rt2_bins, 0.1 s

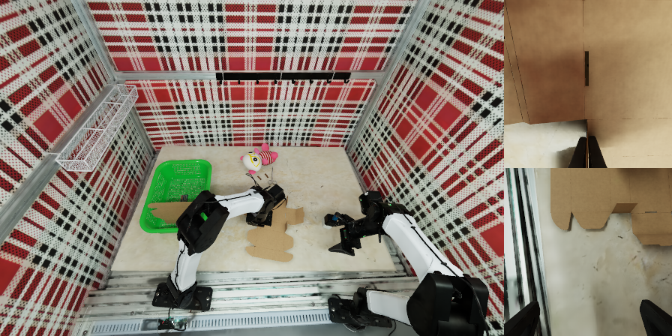R 209 -212 127, 4 57 -82, 100 -9 -1, 86. L 294 57 26, 15 4 -99, -7 -100 -5, 1. Camera -119 70 855, 66 3 -75, 7 -100 2

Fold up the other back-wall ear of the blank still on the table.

0 128 128 128 128 128 128 1 127 128 127 128 128 128 255
